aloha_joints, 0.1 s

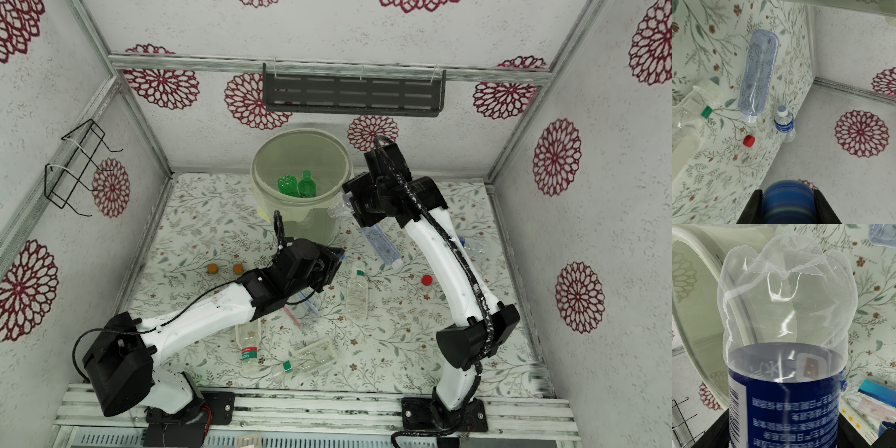R joints 27 107 122 -65 -10 83, 405 -63 315, 51 44 -74, -59 -45 -67, 56. L joints -49 88 61 -3 -5 -101, 313 -38 209, 63 -60 -49, 44 -24 86, 29. Camera -92 -26 956, 56 0 -83, 2 -100 2
[-0.859, 1.539, 1.070, -0.056, -0.085, -1.760, 0.30, 0.470, 1.870, 2.130, -1.135, -0.173, 1.451, 0.59]

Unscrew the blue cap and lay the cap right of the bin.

[-0.922, 1.844, 1.479, -0.405, -0.076, -1.318, 0.15, 0.469, 1.940, 2.246, -0.878, -0.224, 1.499, 0.38]
